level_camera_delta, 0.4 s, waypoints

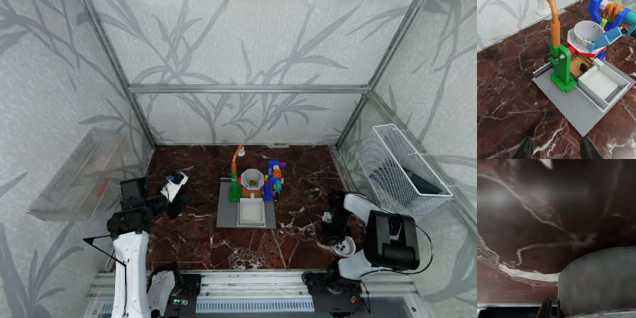R 392 860 254, -1 92 -39, 100 0 -4, 7. L -184 615 347, 55 54 63, 75 1 -66, 37. Camera 894, 0 77 64, 100 0 0

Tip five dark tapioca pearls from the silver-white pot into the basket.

R498447498500500500493 L500500500499500500501
